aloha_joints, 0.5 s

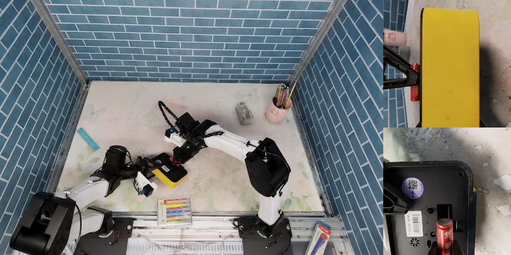R joints 44 112 82 -46 -30 3, 243 42 82, -20 52 -83, 64 -58 -51, 13. L joints -14 71 15 12 47 109, 216 121 63, 28 -83 -48, -42 35 -84, 41. Camera -98 -5 909, 52 -2 -85, 0 -100 2
[-0.249, 1.239, 0.262, 0.213, 0.821, 1.894, 0.44, 0.769, 1.947, 1.440, -0.808, -0.527, 0.059, 0.14]

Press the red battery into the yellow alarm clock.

[-0.249, 1.239, 0.262, 0.213, 0.821, 1.894, 0.00, 0.786, 1.958, 1.413, -0.765, -0.523, 0.073, 0.08]
